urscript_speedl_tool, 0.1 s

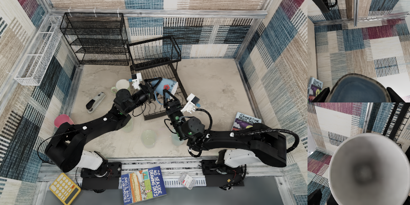R 47 621 405, -37 -21 90, 15 95 28, 93. L 17 621 468, 81 -14 57, -7 -99 -14, 72. Camera 920, -1 86 51, 100 2 0

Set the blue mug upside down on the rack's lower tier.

speedl(in_tool([-0.022, 0.018, -0.123, -0.12, -0.35, -0.33]), a=5) # right
rq_move(0) # right
speedl(in_tool([0.045, -0.012, 0.017, 0.23, -0.20, 0.32]), a=5) # left
rq_move(171) # left
